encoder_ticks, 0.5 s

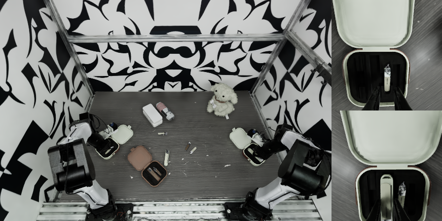R joints -33 94 55 -46 -14 -65, 265 -425 36, 19 16 -97, 55 -83 -3, 17. L joints 20 96 61 -48 12 57, 300 370 53, 16 -18 -97, -64 -77 4, 18. Camera -122 67 885, 63 -1 -78, -1 -100 1
1675,3123,2670,1522,1891,1311,17,2277,3137,2745,1497,2188,2698,18

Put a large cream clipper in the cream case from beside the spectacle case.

1679,3105,2681,1507,1894,1316,0,2277,3137,2745,1497,2188,2698,17
